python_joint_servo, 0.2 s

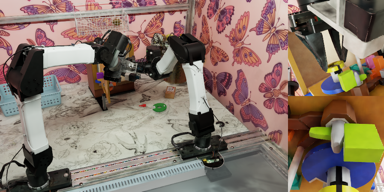R joints 12 113 58 53 -65 -91, 418 -62 211, 24 97 1, -1 0 100, 35. L joints -61 94 82 -28 -35 75, 307 -44 265, 80 -27 -53, -44 33 -83, 82. Camera -685 148 715, 82 -26 -51, -30 -95 0
right.servo_j([0.208, 1.966, 1.020, 0.925, -1.126, -1.595])
right.gripper.move(0.035)
left.servo_j([-1.059, 1.642, 1.436, -0.493, -0.605, 1.310])
left.gripper.move(0.082)

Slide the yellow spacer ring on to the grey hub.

right.servo_j([0.220, 1.969, 1.024, 0.925, -1.117, -1.592])
right.gripper.move(0.000)
